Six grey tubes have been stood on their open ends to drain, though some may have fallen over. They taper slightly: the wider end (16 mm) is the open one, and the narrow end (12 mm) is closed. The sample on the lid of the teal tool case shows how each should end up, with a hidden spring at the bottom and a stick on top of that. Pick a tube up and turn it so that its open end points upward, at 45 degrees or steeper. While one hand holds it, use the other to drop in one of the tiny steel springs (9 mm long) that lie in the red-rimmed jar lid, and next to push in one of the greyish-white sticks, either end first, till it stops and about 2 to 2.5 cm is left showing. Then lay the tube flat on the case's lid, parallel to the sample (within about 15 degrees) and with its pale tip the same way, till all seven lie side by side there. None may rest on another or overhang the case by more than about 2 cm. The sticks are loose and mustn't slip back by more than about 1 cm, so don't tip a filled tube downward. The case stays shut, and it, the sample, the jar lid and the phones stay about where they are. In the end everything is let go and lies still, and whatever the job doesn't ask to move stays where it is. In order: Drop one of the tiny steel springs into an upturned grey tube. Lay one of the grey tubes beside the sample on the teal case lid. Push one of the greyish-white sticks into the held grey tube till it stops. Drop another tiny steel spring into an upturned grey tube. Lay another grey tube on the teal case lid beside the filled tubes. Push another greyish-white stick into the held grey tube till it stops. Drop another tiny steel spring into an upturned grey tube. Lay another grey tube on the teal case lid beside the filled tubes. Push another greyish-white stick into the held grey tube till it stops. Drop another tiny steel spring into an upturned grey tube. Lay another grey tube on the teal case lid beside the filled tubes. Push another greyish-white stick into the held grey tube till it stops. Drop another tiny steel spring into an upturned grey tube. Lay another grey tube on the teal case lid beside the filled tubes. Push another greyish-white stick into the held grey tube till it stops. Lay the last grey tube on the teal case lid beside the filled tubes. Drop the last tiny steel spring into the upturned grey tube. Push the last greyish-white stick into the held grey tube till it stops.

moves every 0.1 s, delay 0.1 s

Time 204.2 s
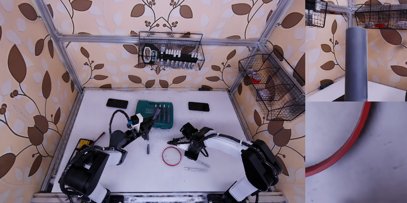C551 R558723335498600502544499590023 L505661358581473552554499416013

R505512492497501498500
R504511493497501498500
R502506496
R500502499
hold
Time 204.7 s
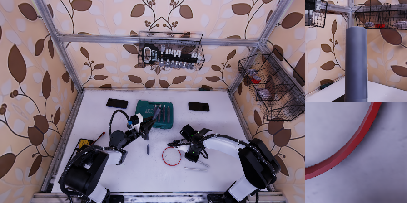C551 R559726333500600499545501589023 L505661358581473552554499416013

hold
R500500500500500500478
R500499500500500500478
R500499500500500500491
R500499500500500500494
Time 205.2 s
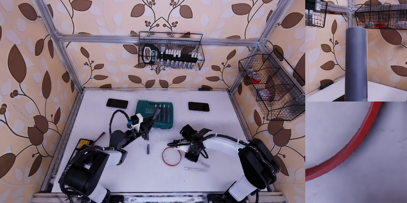C551 R559726333500600499545501589008 L505661358581473552554499416013

R501499500500500500494
R500499500500500500494
R500491500
R500482500
R494467503503502505494
R486453509506504511494
R478443513510507518494
R474441514511508522494
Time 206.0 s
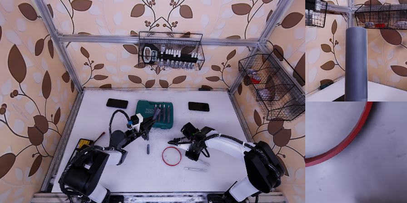C551 R558718334496600502547500588008 L505661358581473552554499416013

R475443513510509523494
R474443513510509524494
R474441514511509525494
R474438516512510526494
R473435519513510528494
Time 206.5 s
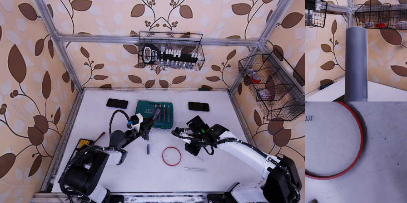C551 R549700337472595516555503584008 L505661358581473552554499416013

R473432522514510529494
R473429523515509529494
R474426523515509529494
R474423523516509530494
R476420523516509530494
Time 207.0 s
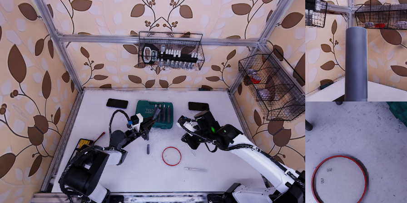C551 R541681342449580531563510577008 L505661358581473552554499416013

R478418522517509531494
R479414522517509531494
R484431517515506524494
R486428517515506524494
R486424517516506526494
